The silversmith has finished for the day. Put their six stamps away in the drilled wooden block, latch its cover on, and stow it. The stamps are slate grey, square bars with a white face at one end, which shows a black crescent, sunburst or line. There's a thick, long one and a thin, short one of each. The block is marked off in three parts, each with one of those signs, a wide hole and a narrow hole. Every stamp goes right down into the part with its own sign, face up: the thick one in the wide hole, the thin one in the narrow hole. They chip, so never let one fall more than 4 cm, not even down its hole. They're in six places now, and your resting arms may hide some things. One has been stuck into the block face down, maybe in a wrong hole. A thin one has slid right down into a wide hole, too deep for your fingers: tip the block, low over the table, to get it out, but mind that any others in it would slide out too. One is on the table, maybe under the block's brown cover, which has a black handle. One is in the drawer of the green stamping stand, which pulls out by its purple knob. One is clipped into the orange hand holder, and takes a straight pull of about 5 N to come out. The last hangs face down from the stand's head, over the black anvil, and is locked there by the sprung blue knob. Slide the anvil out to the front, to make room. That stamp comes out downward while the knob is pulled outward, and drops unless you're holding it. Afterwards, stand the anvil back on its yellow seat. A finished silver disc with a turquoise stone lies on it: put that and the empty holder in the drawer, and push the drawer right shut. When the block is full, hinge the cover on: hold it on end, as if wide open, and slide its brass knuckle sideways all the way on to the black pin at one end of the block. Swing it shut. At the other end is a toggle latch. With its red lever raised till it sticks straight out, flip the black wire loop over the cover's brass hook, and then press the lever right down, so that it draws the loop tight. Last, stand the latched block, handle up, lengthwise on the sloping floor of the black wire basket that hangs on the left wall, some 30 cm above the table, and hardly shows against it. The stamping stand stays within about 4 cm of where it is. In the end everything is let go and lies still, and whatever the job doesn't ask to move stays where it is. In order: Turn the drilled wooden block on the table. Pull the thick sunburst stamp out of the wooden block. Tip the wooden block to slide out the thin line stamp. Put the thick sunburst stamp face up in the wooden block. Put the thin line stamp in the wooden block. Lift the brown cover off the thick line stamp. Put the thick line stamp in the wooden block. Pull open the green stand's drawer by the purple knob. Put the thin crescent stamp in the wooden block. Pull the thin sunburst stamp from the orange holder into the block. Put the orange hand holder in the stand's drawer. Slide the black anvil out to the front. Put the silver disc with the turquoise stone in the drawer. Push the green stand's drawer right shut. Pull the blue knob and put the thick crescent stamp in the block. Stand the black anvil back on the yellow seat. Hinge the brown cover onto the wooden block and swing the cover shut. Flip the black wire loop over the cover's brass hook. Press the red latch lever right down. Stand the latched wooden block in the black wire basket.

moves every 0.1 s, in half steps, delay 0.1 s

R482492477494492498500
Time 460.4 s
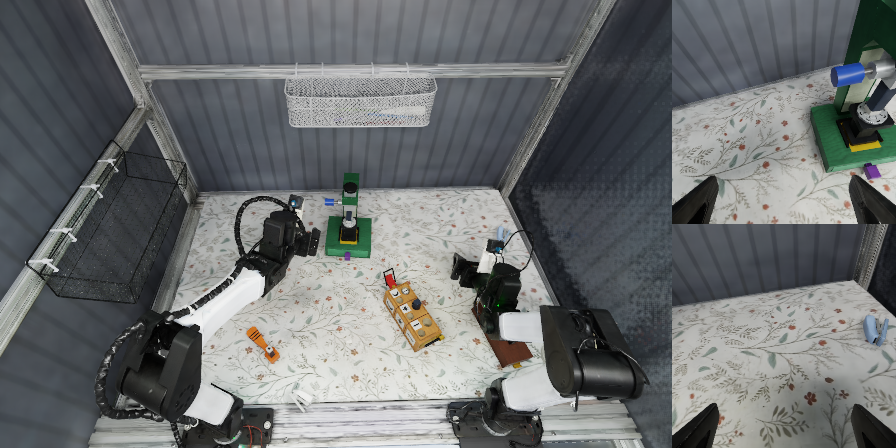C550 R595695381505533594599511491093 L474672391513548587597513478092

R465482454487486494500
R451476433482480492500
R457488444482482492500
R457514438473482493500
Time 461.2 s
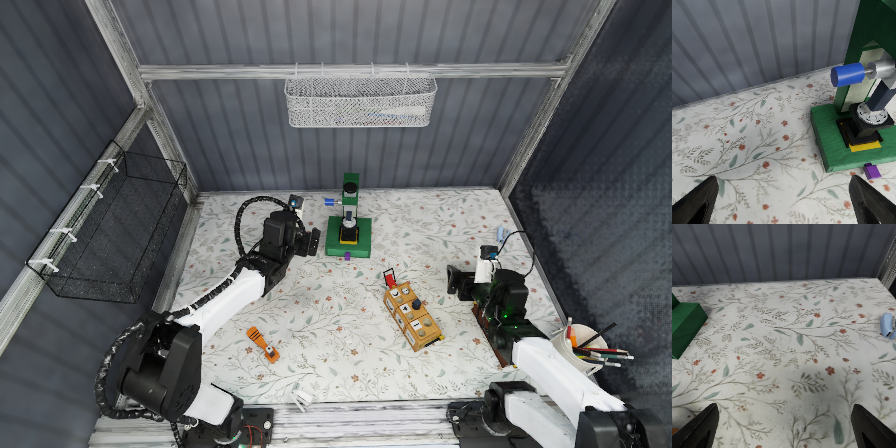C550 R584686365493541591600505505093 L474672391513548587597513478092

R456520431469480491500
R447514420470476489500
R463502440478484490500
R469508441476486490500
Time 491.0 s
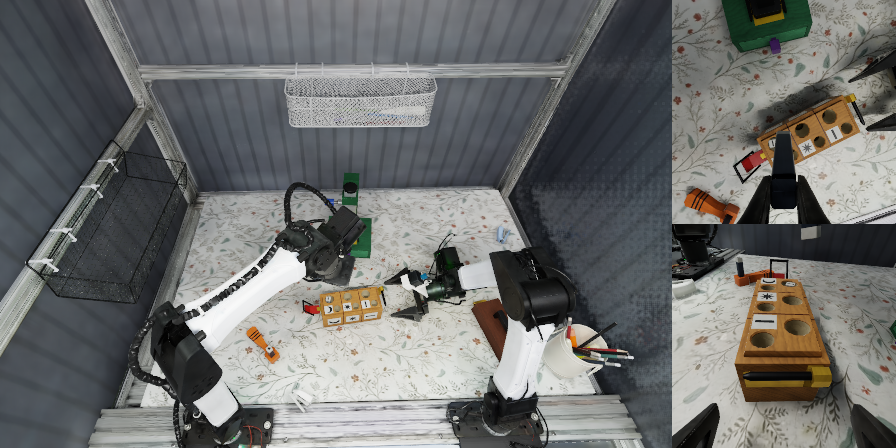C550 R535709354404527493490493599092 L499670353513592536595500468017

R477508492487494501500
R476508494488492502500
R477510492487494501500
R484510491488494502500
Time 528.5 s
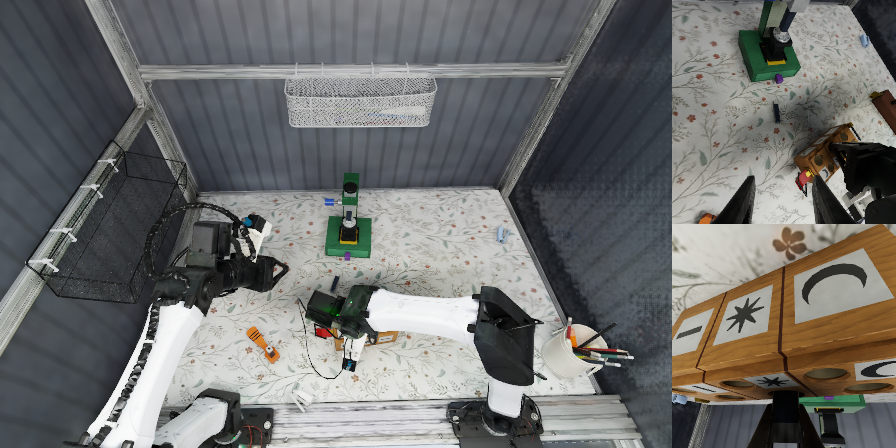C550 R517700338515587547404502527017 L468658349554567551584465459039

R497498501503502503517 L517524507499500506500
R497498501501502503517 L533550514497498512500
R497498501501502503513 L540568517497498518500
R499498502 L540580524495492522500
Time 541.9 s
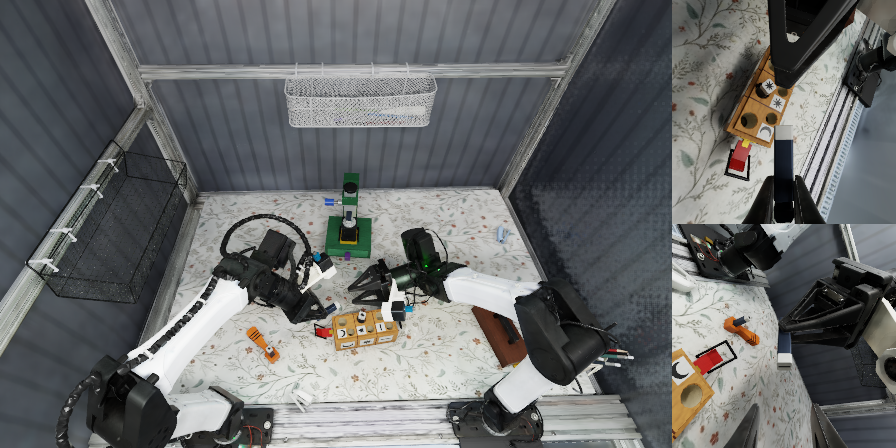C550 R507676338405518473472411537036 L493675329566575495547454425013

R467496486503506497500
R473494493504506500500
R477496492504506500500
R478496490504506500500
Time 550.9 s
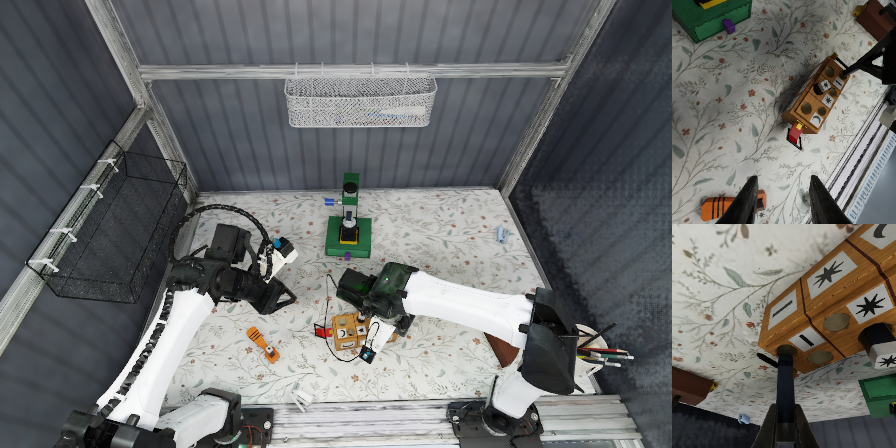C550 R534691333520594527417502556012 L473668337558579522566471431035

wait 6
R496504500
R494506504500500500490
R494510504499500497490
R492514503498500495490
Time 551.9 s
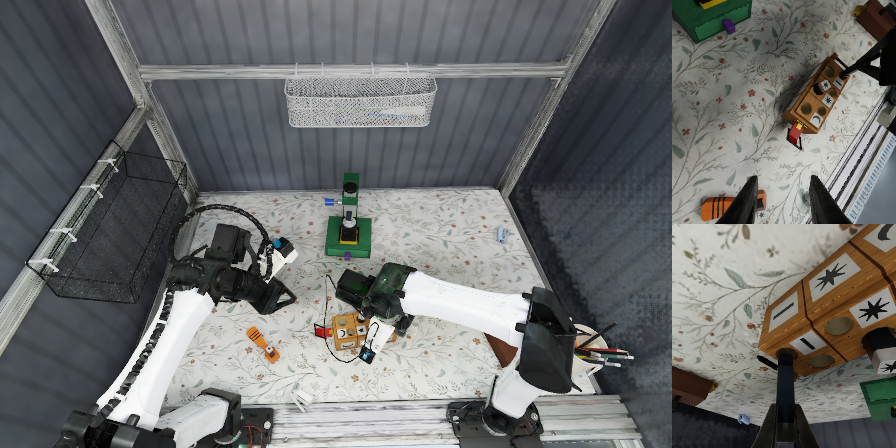C550 R534692333521594527417503555012 L473668337558579522566471431035

R495510502
R499506502
hold
hold
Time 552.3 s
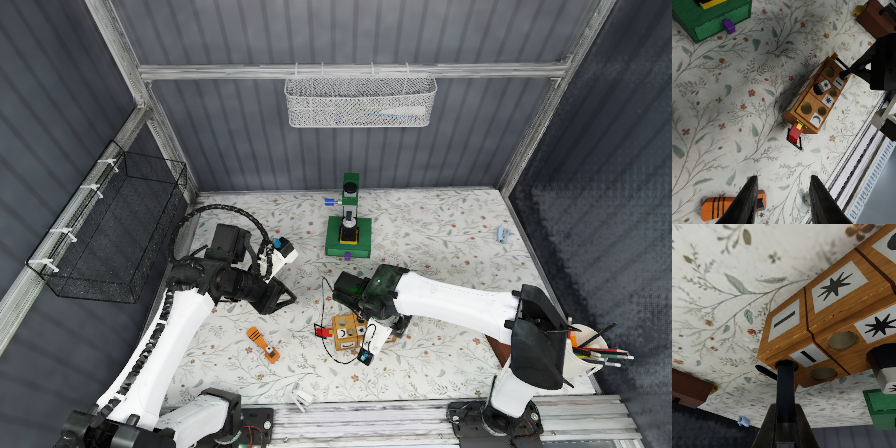C550 R534694332523594525417506555013 L473668337558579522566471431035

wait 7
R504516502503504508490
R508536501506506516490
R506542501507506514490
R502536501504504511490
R499522502
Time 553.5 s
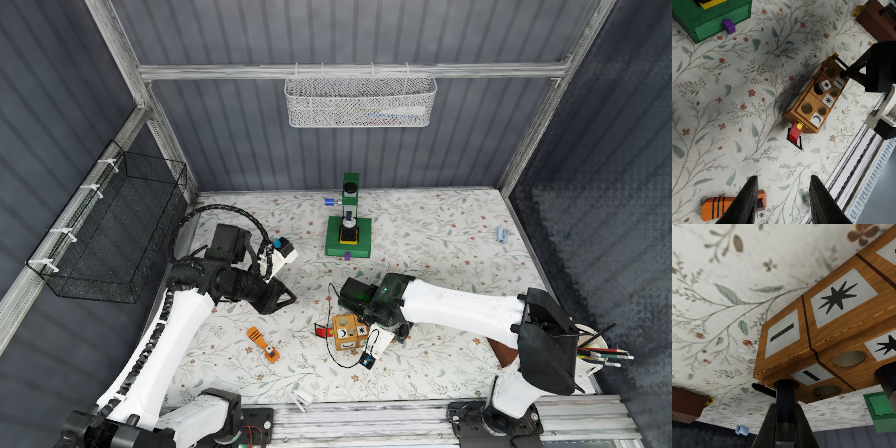C550 R535699332518594528417500556012 L473668337558579522566471431035

R499512502
R499504502499502502517
R499502502499502502517
R499502502499502502514
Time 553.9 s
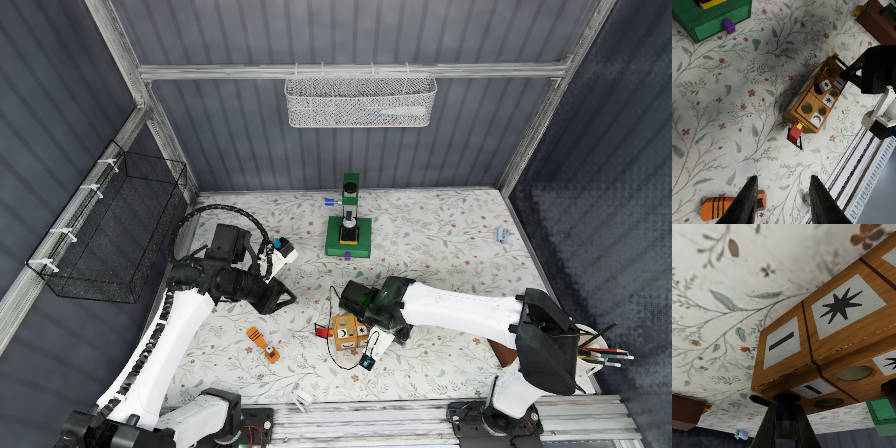C550 R535701332518594528417499556021 L473668337558579522566471431035

hold
hold
hold
hold
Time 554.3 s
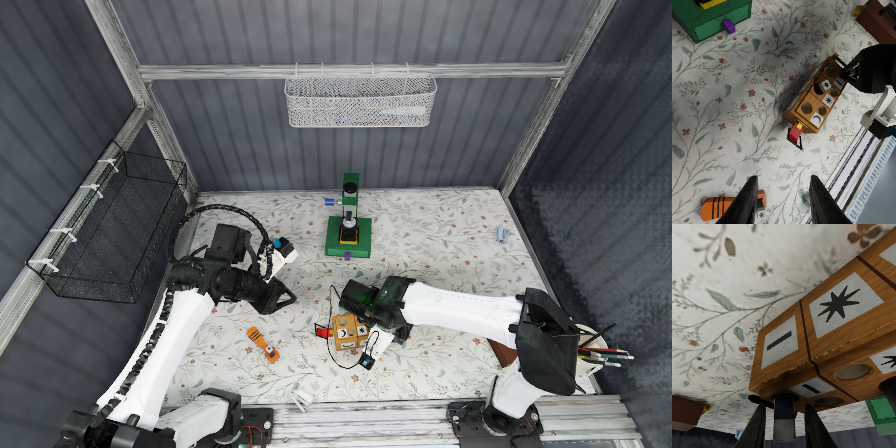C550 R535701332517594528417498556028 L473668337558579522566471431035

hold
R504464500498502499500
R506426501500504500500
R523420501500520500500
R541428500501536503500
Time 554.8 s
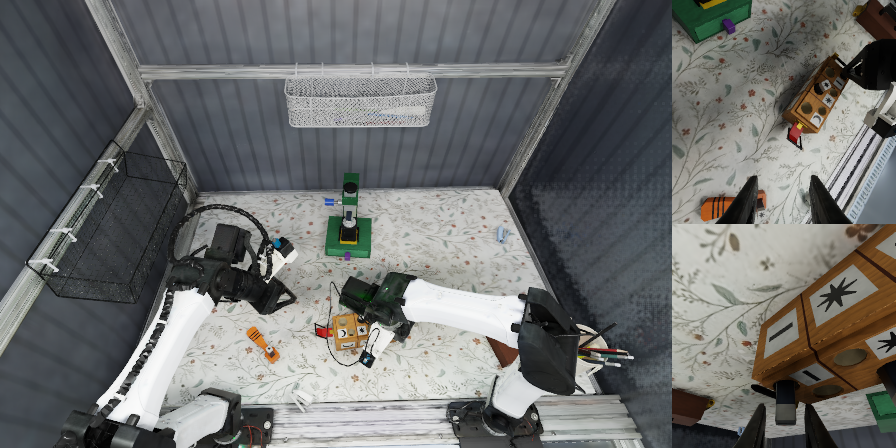C550 R535697333518594528418498558028 L473668337558579522566471431035

R565456496498548499500
R573474492496552498500
R569478493497554501500
R567480492499554502500
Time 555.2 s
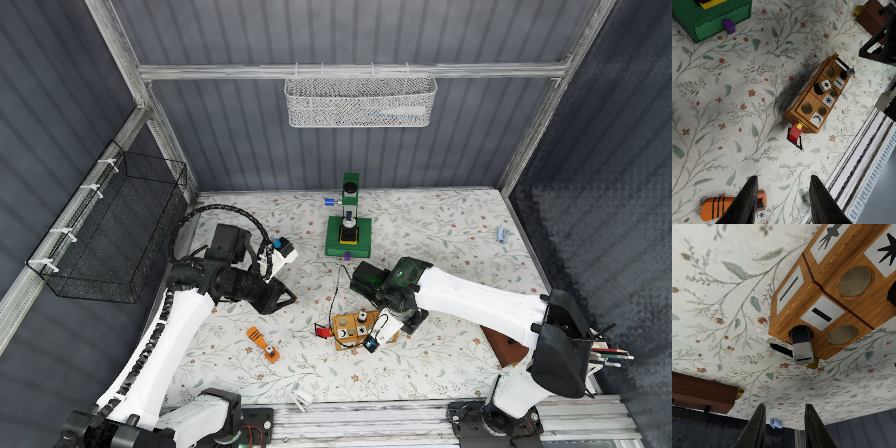C550 R541691334521595524431497572028 L473668337558579522566471431035

R568480490499556502500
R566482487497556501500
R566482487497556501500
R566482487497554501500
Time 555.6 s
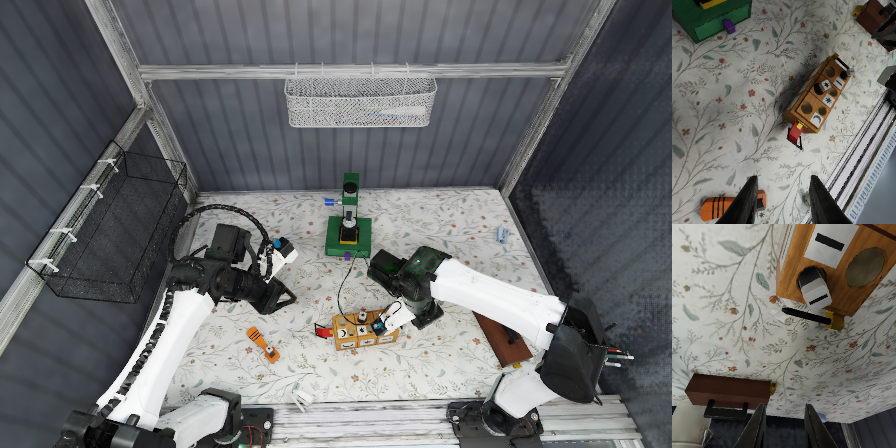C550 R552688334526595517458495591028 L473668337558579522566471431035

R566480487497554501500
R565480487497554501500
R565482487497554503500
R563484486497554503500
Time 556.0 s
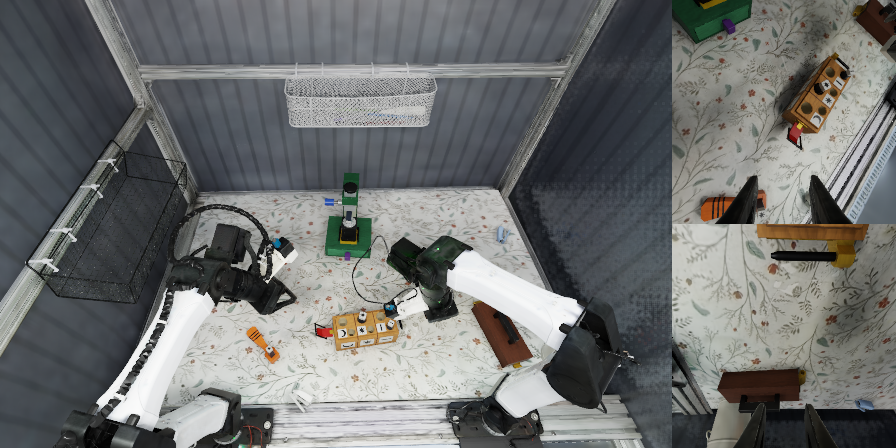C550 R562685335528596510486494599028 L473668337558579522566471431035

R563486486497554503505
R561490485497552503505
R558494486497552503500
R558496486497552503500
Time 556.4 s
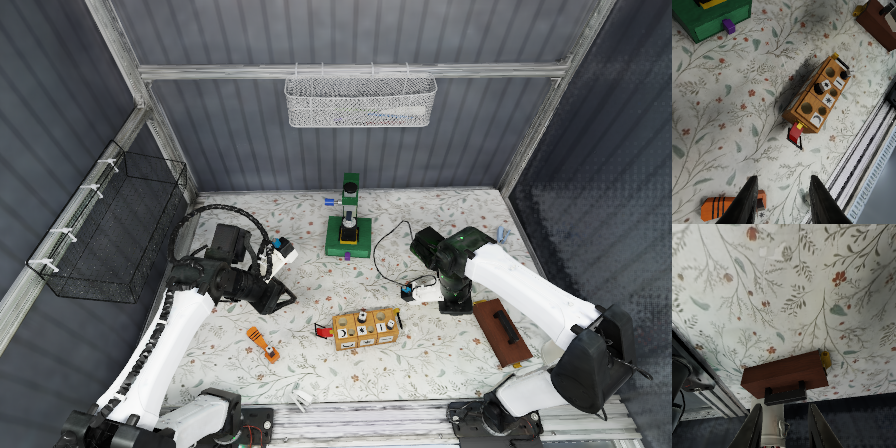C550 R572684335527596502516494599033 L473668337558579522566471431035

R556500487497552503500
R555504489497552503500
R555506489497552503500
R554508491498552504500
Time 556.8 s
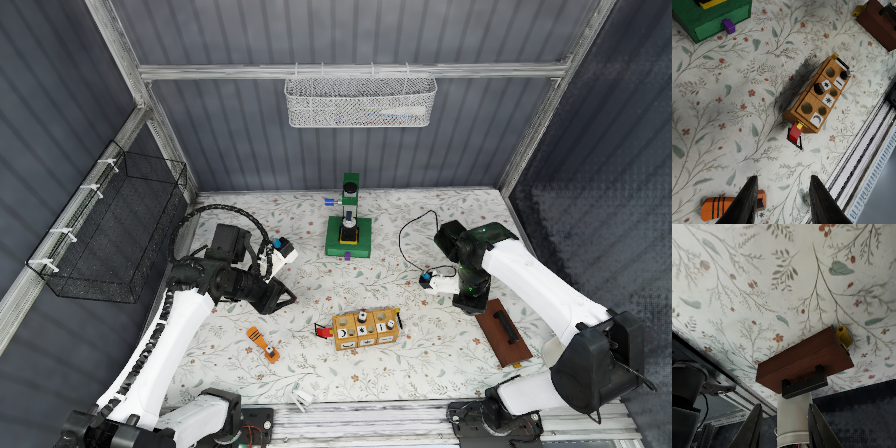C550 R581685335525597494543495590033 L473668337558579522566471431035

R553508493498550504500
R551508494500550504500
R549508497502550505500
R550510500502550505500
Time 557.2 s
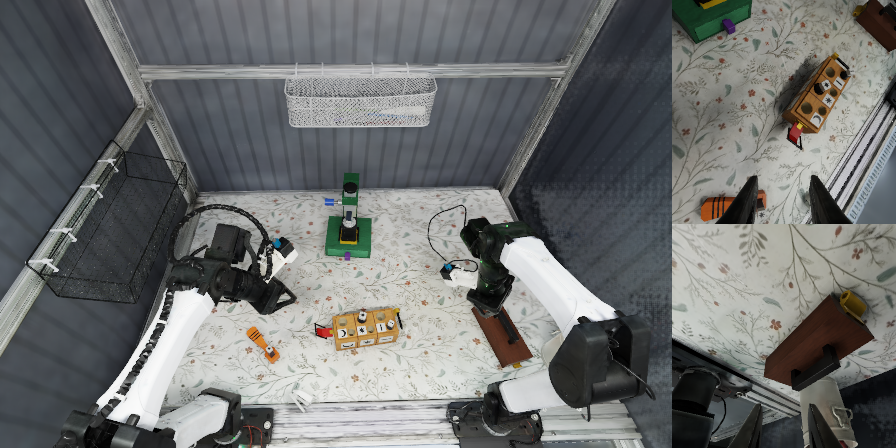C550 R591686334520597486567497574033 L473668337558579522566471431035

R549512502503550503500
R549512504500550504500
R548514505500550504500
R545516506500546504500
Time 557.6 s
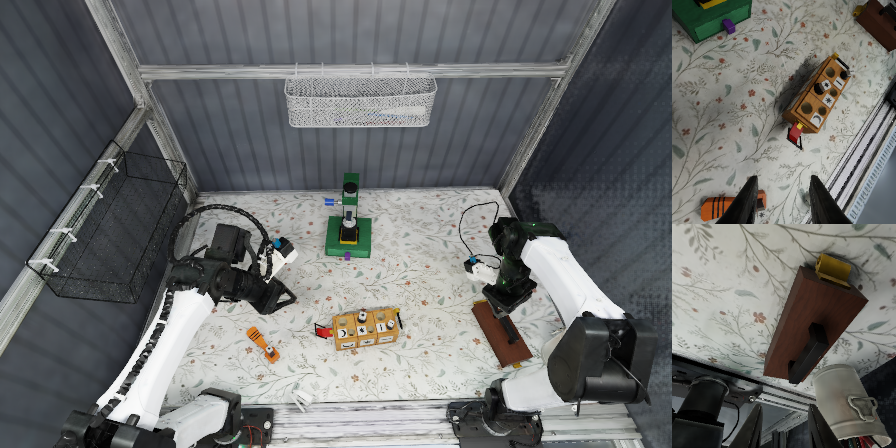C550 R600688334514597482586497552033 L473668337558579522566471431035

R531510509501534503500
R520514509501524503500
R512516507501516503500
R511520505501514503500
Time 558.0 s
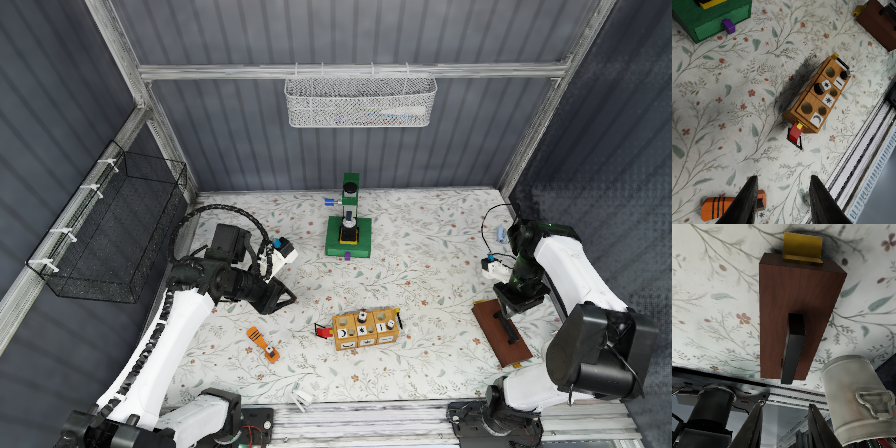C550 R606690334509597480594498534033 L473668337558579522566471431035

R510522502501510503500
R508522501499508502500
R507520503499508502500
R507520503499508502500
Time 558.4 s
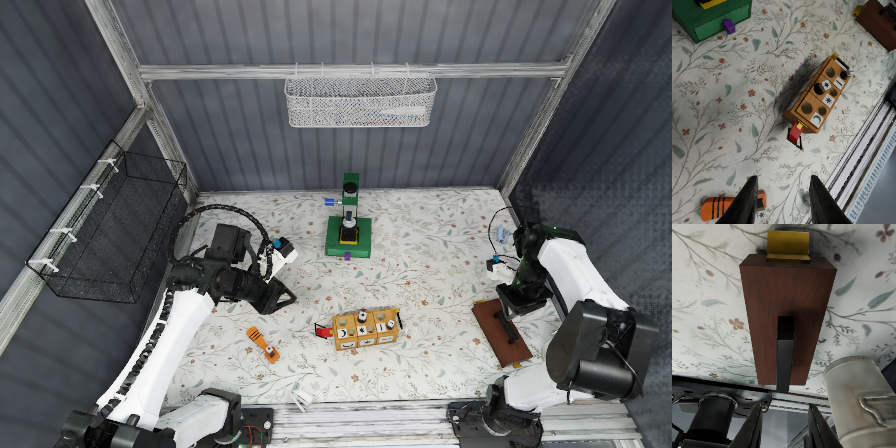C550 R608692334508598480596498529033 L473668337558579522566471431035

R507518503499508502500
R506514502
R501508503
R498506504
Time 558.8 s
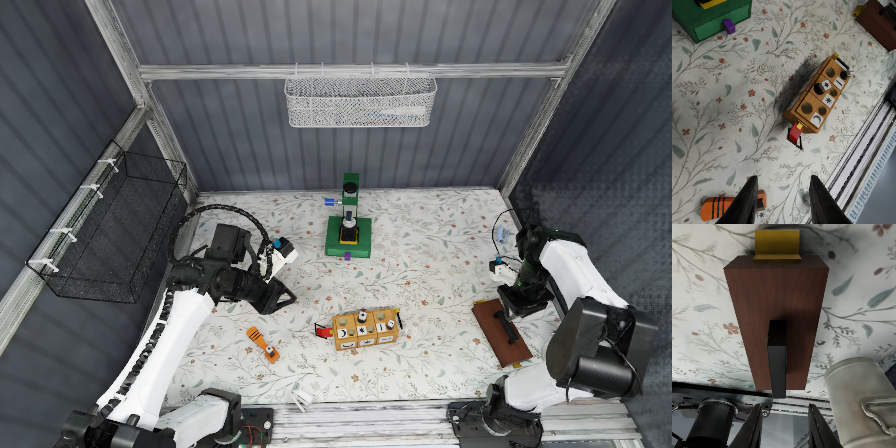C550 R609694334507598480597498525033 L473668337558579522566471431035

R499504502
R499504502
R497504501
R499504502
hold
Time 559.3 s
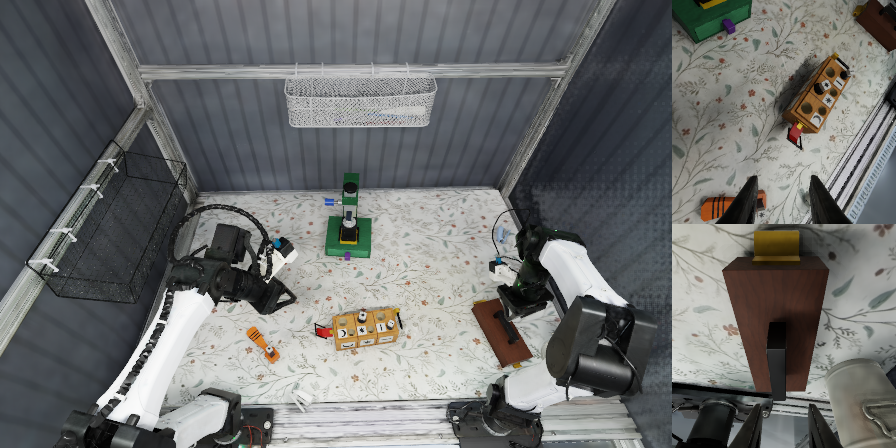C550 R609695334506598480597499525033 L473668337558579522566471431035

hold
hold
R497518497
R494532493500498500500
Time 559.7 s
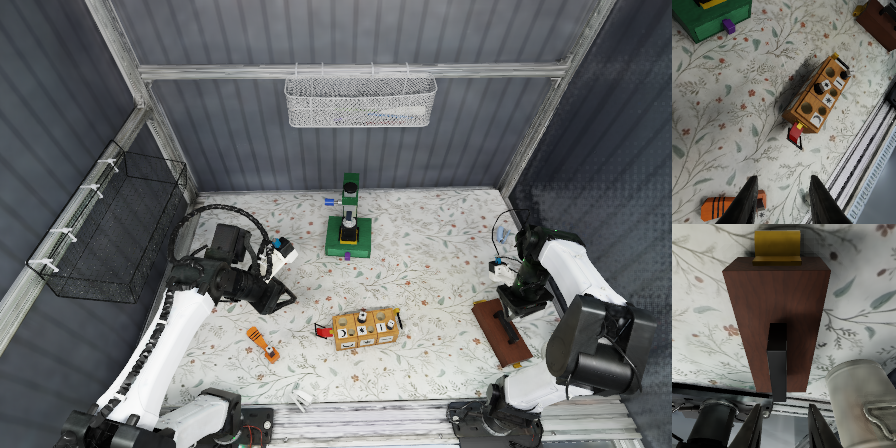C550 R609695334506598479597499525033 L473668337558579522566471431035

R493542491
R493538495502496501500
R497524503
R498518504
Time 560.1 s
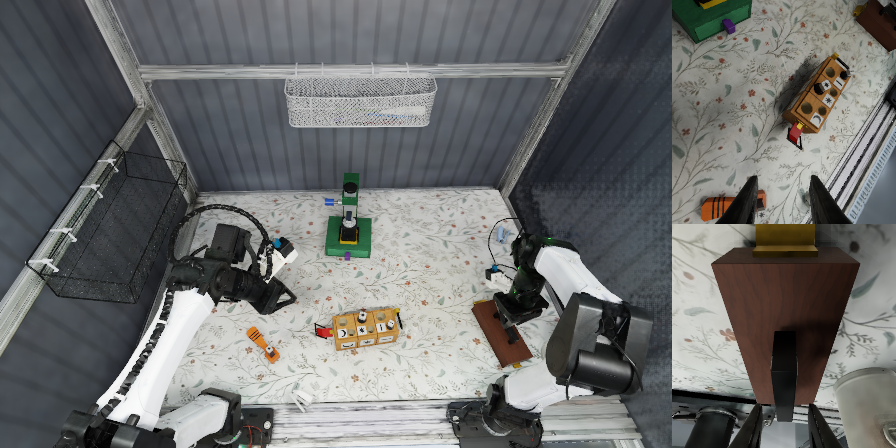C550 R608701332505597477597501525033 L473668337558579522566471431035

R501516503
R501518498
R502520496
R501518498
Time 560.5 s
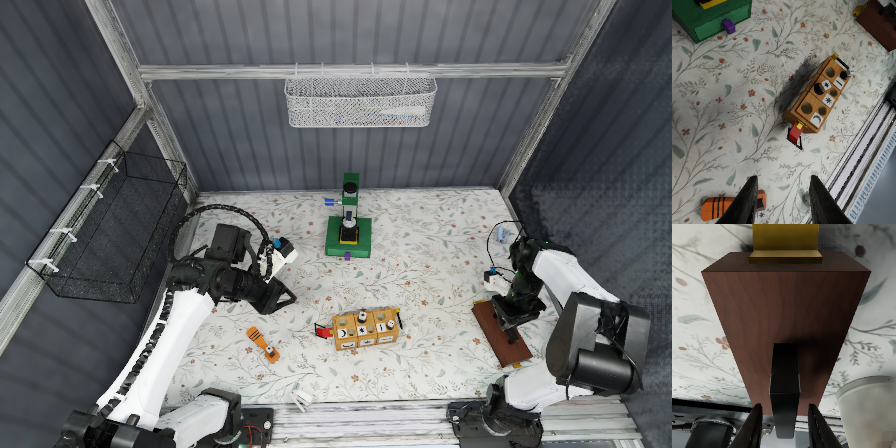C550 R608704332505598479597500525033 L473668337558579522566471431035

R503518499
R503514499
R503510499
R503506499
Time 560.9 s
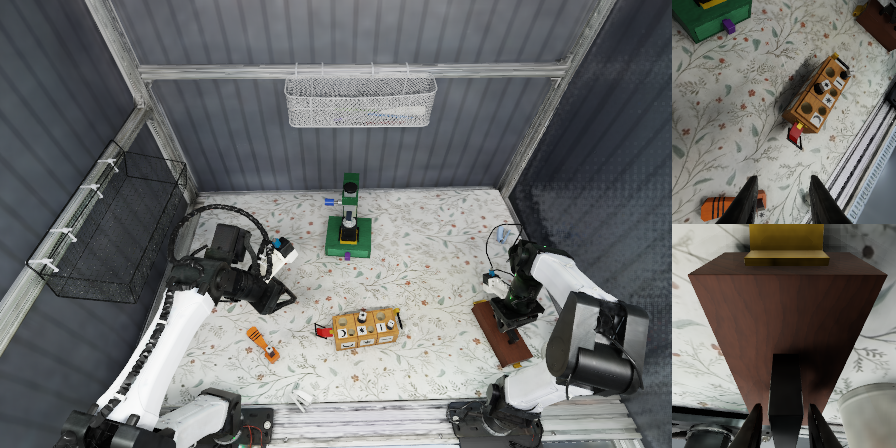C550 R608706331505598479597500525033 L473668337558579522566471431035

hold
hold
R499502497498500499467
R499500497498500499467
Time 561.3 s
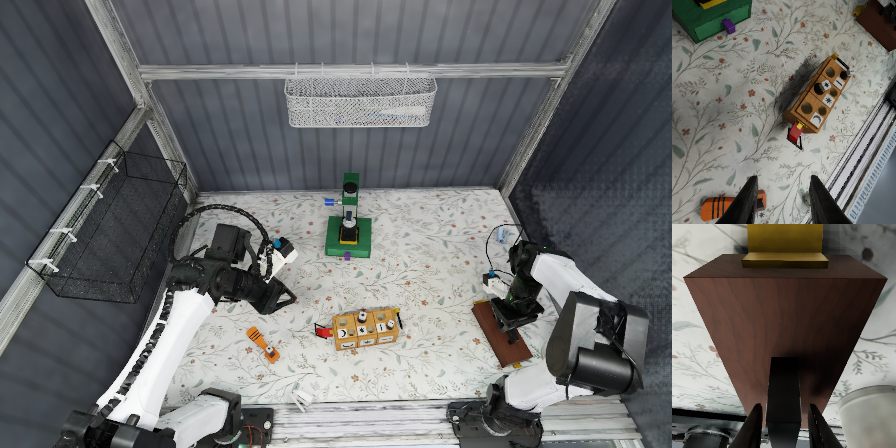C550 R608707332506598480597500526023 L473668337558579522566471431035

R501500498498500499487
R501500498500500500488
R501500498500500500488
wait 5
R501460498
R501420498
R498394506500506500490
R495382515503510497490
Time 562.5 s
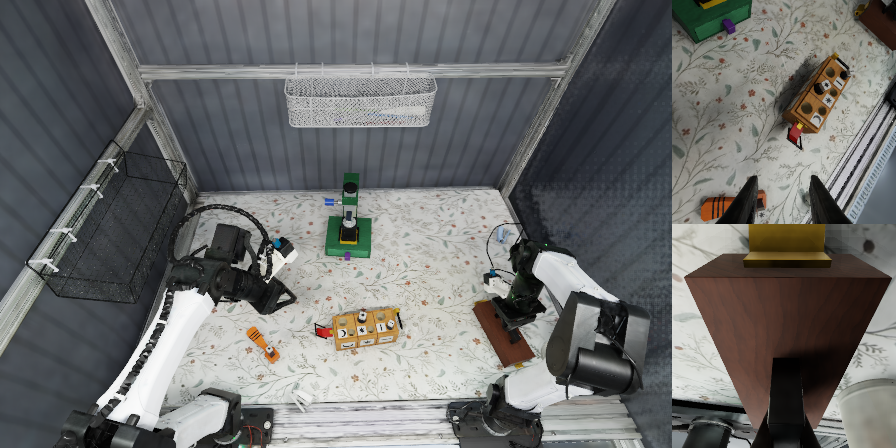C550 R609703332505598478597501526014 L473668337558579522566471431035

R487412525501526498490
R479442528497540501490
R474464539495550502490
R473474547497554503490
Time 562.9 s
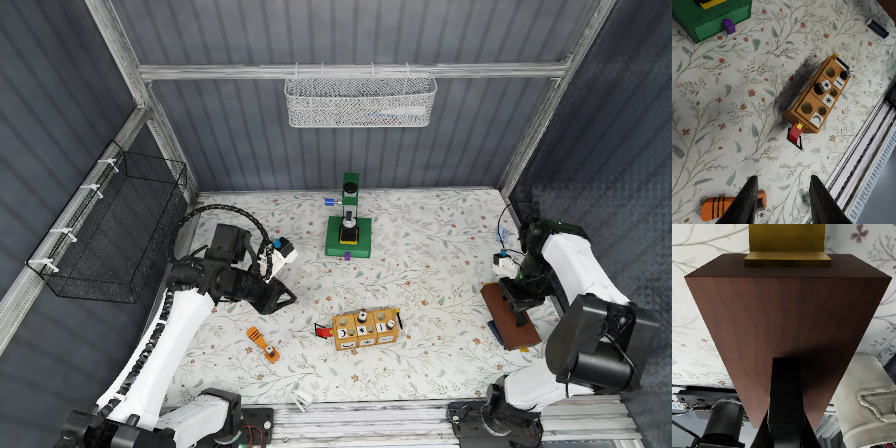C550 R609691337504598480599498514014 L473668337558579522566471431035

R474472554499558502490
R475470557502558501490
R475474557501560503490
R474480556501560503490
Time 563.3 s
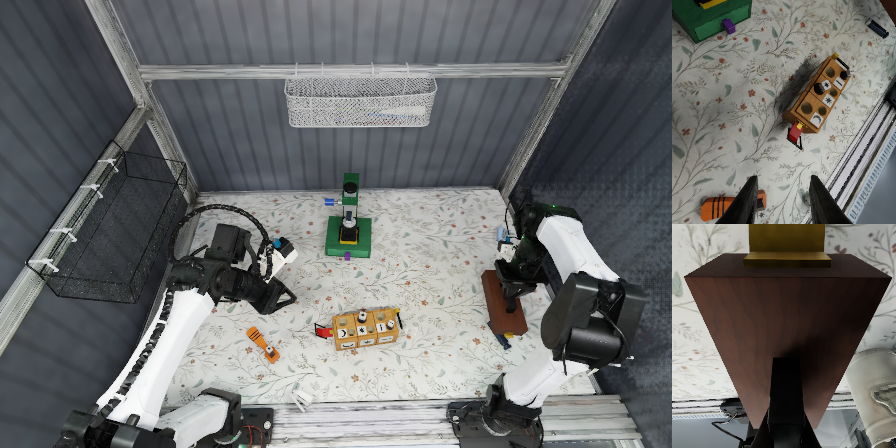C550 R607689346499598479599499489014 L473668337558579522566471431035

R474486556501560503490
R473492558501560503490
R472498560501560503490
R473504562502560501490
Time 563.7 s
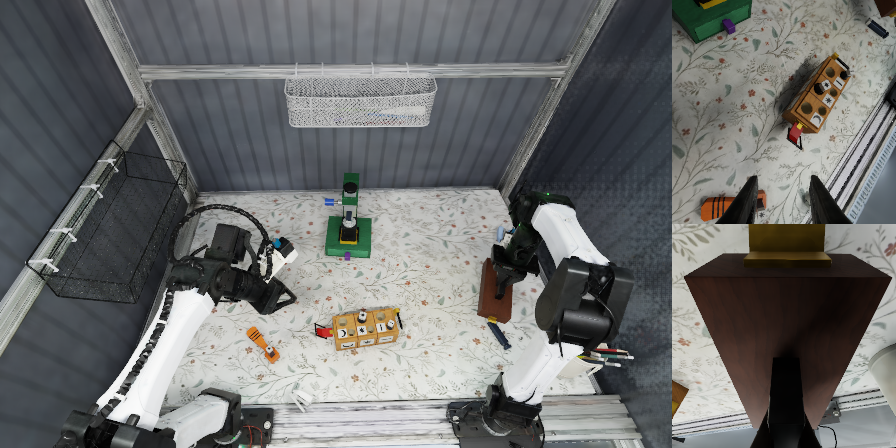C550 R605690355493598480593499462014 L473668337558579522566471431035

R472508564502560501490
R475512568504560500490
R477514573506560501490
R477516577506560501490
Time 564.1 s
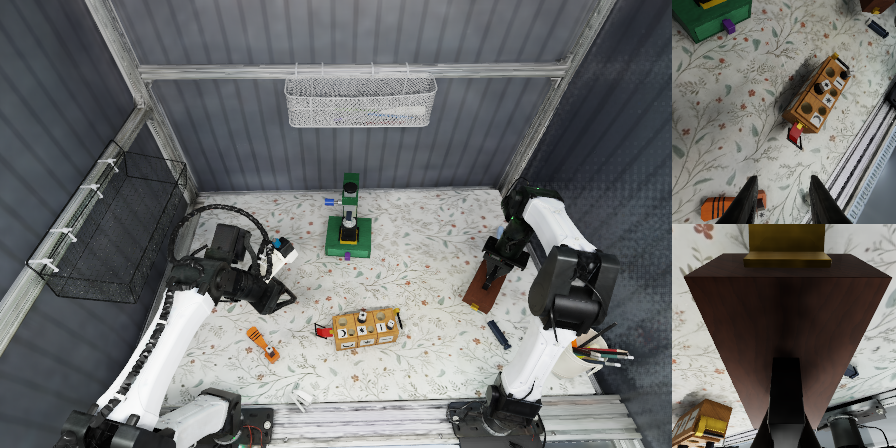C550 R602693363487597480579498438014 L473668337558579522566471431035

R477520577509558500490
R476522575509554500490
R480512557509542500490
R485514544509528500490
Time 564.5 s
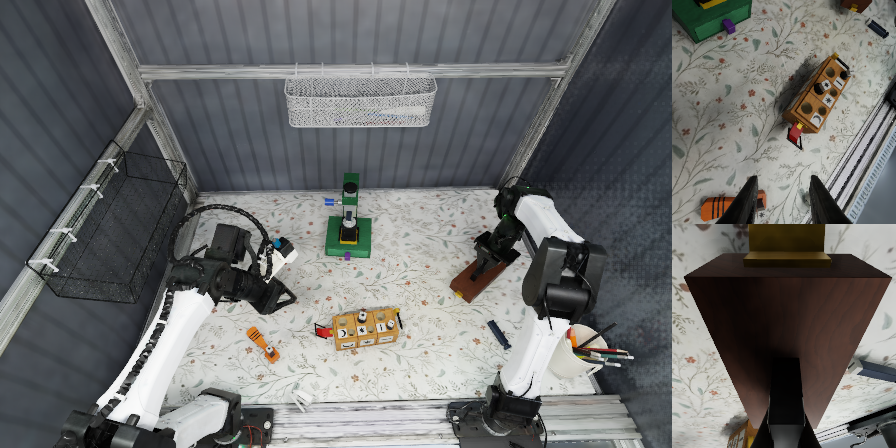C550 R600699371483597484560497420014 L473668337558579522566471431035

R490516533509518500490
R491520526506510501490
R490524518504506502490
R492524514
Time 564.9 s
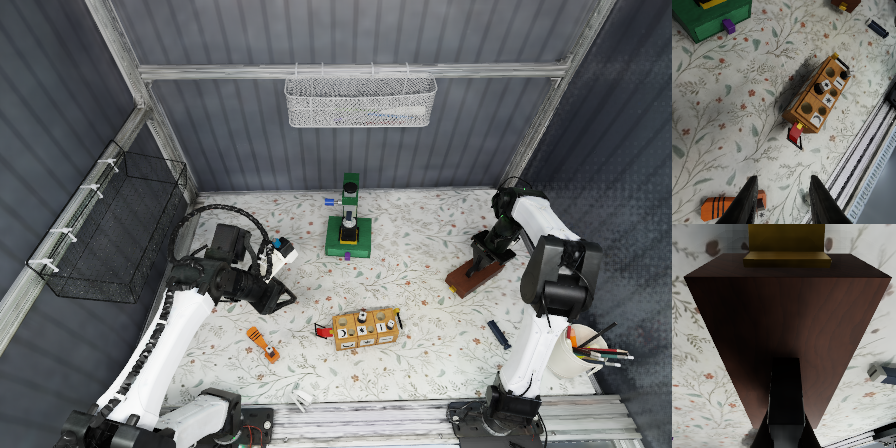C550 R600701374482598488553499415014 L473668337558579522566471431035

R490520513
R492516514
R492516514
R491516511
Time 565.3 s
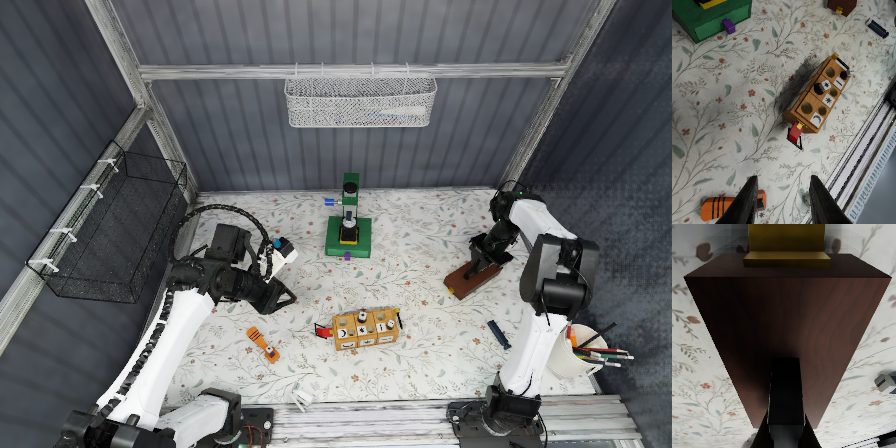C550 R600705375482598487553499415014 L473668337558579522566471431035

R491512511
R492506509
R492506509
R492506509
R492506509
R491506511
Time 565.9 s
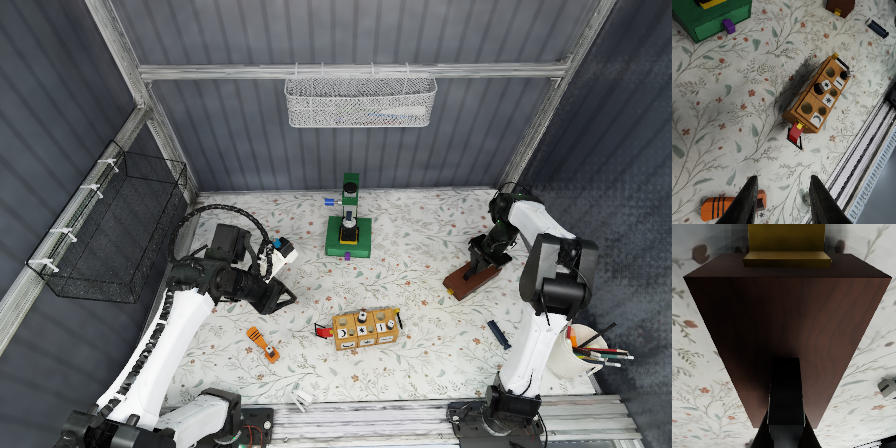C550 R600707375482598488552499415014 L473668337558579522566471431035

R492506509
R494504508
R495504507
R496504505
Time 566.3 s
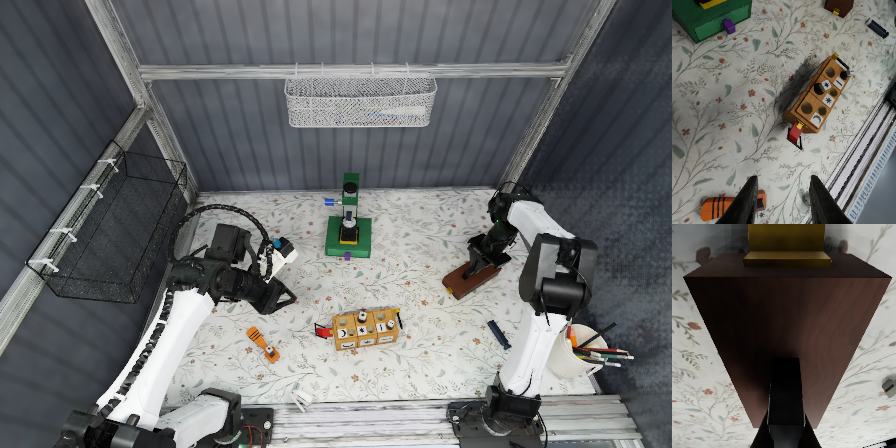C550 R599707376482598489551499414014 L473668337558579522566471431035

R497502503
R497502503
R497502503
R497502503
R497502503
R497502503
R497502501
R497502501
R497502501
R497502501
R497502501500500500524
R497502501500500500524
R497502501500500500520
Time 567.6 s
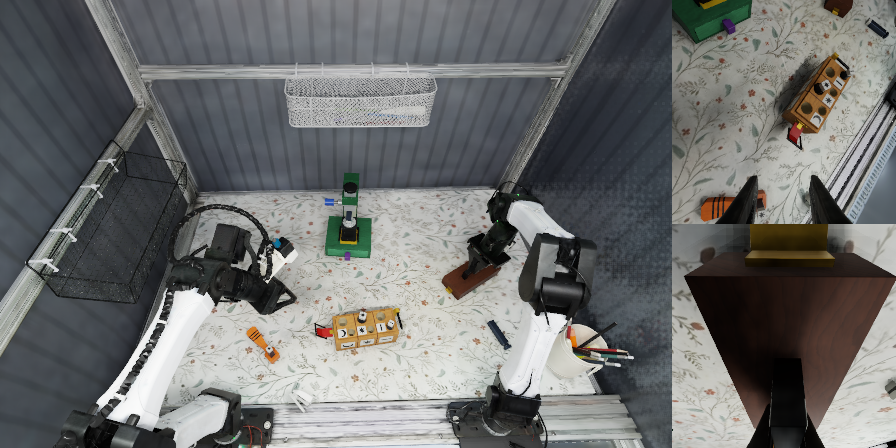C550 R598708376481598489552500414026 L473668337558579522566471431035

R509488495
R509488493
R509488495
R509488495
R509488495
R514452497
R520414500
R522396490503492497500
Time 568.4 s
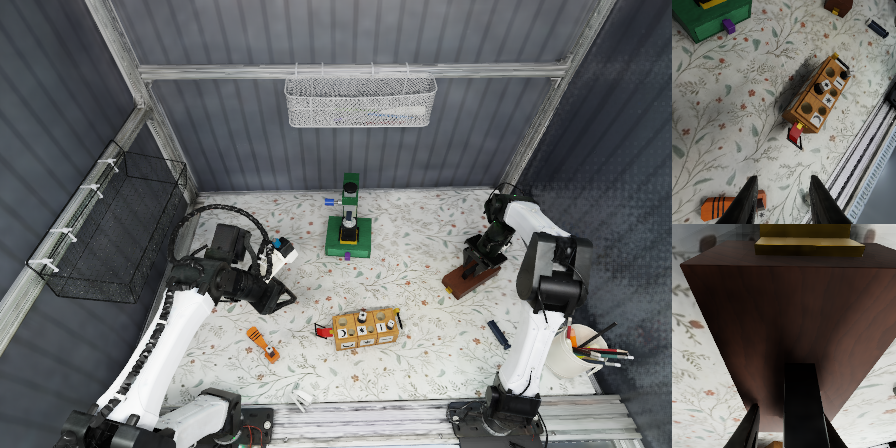C550 R597709376480597488552500415037 L473668337558579522566471431035

R524396475503480497500
R519442445497464497500
R517480435494452498500
R516504433497444497500
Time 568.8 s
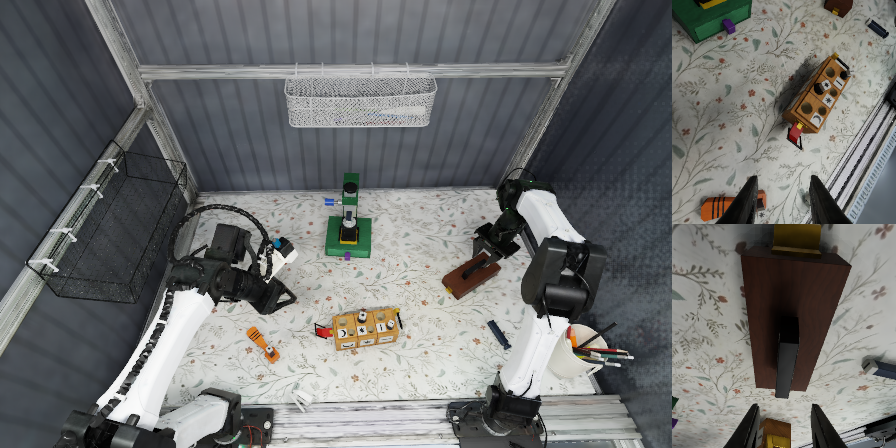C550 R600695375482598490560503420037 L473668337558579522566471431035

R516512433497442497500
R519508441502440496500
R521504450506440496500
R523506453509440495500
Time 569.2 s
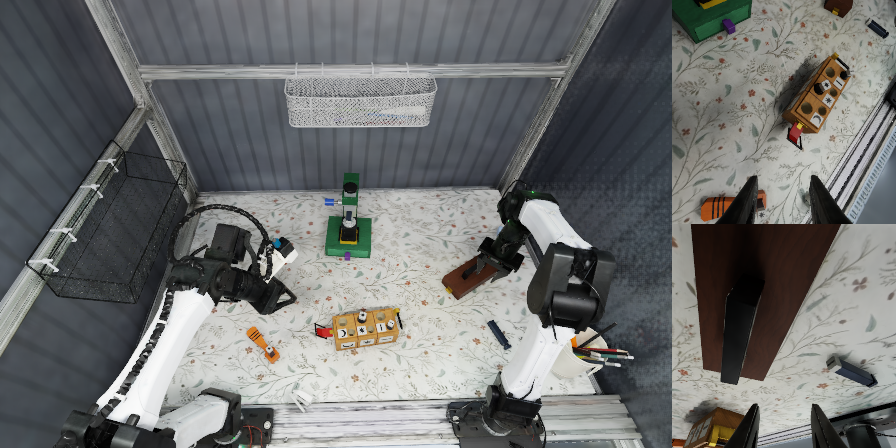C550 R601697364485597482577500436037 L473668337558579522566471431035

R523508453509438495500
R523508453508438497500
R524510456508438497500
R524510456508438497500
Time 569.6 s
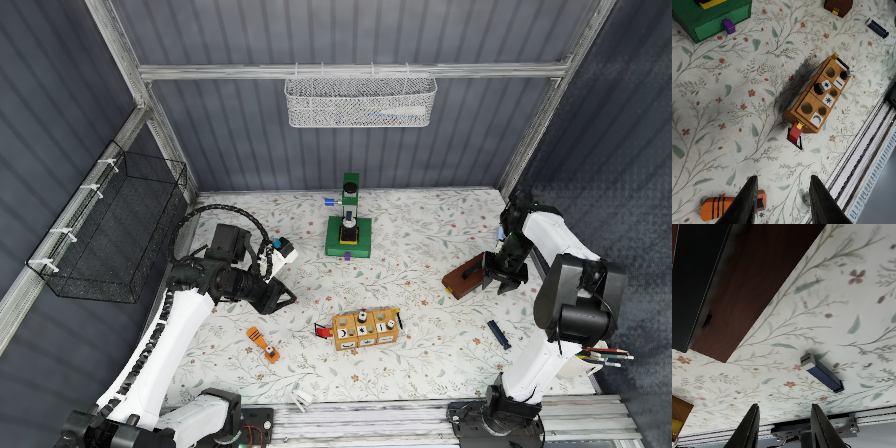C550 R602698354491598480593501464037 L473668337558579522566471431035

R522510455508438497500
R522510455508438497500
R521510457506438496500
R521512457506438496500
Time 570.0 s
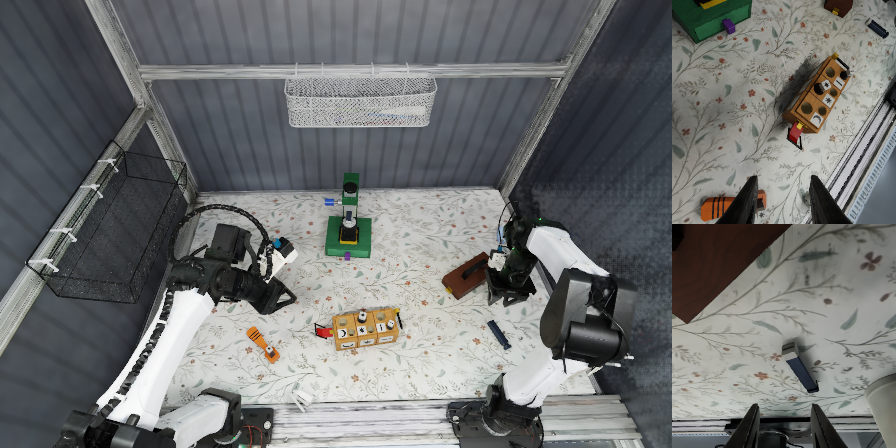C550 R604700344497598480600502492037 L473668337558579522566471431035

R520512459506440496500
R518508473505456498500
R516514483505468498500
R514520493503476497500
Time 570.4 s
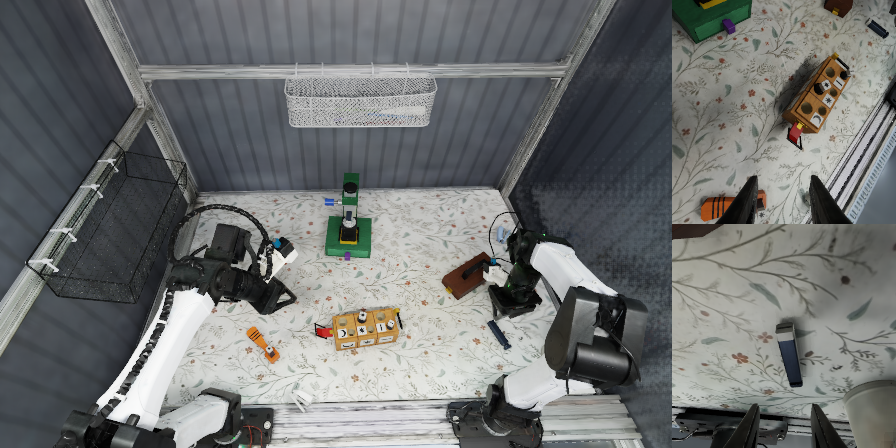C550 R606702337501598482599501516037 L473668337558579522566471431035

R511526490503480497500
R509522493503484497500
R510516498505488498500
R512514498503490497500
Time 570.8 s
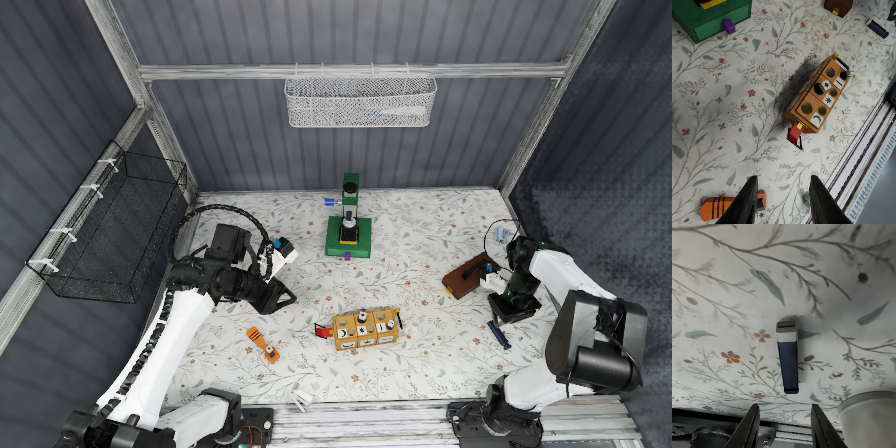C550 R607706334504598482596501527037 L473668337558579522566471431035

R510514498503492497500
R509516495503492499500
R508512497503492499500
R506506501503494499500
